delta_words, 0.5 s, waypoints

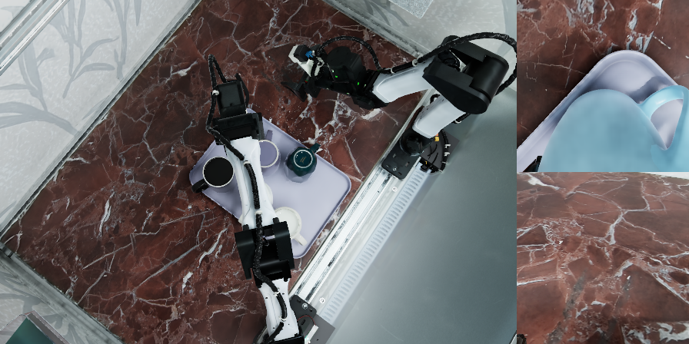R 88 974 485, -75 47 46, 47 -9 88, 94. L -58 960 312, -4 95 32, 99 -1 14, 75. Camera 1040, -1 98 20, 100 1 0

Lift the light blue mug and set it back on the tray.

R right 0 L up 47 near 16 tipnear 2 close 17
